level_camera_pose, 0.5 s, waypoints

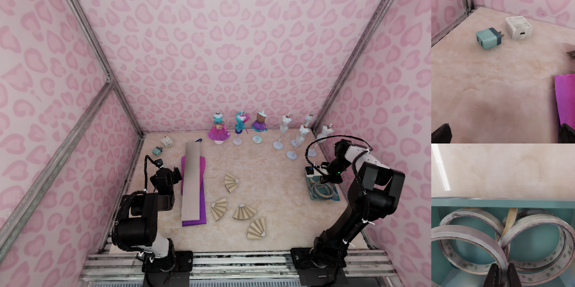R 513 817 431, -8 100 -1, 11 2 99, 6. L -277 804 485, -28 47 84, 93 -8 35, 93. Camera 878, -2 77 64, 100 2 0
R628704358492600499511502599006 L431701371472547584593492535093

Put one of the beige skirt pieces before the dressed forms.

R628704358493600499512502599022 L431701371472546584593492535093
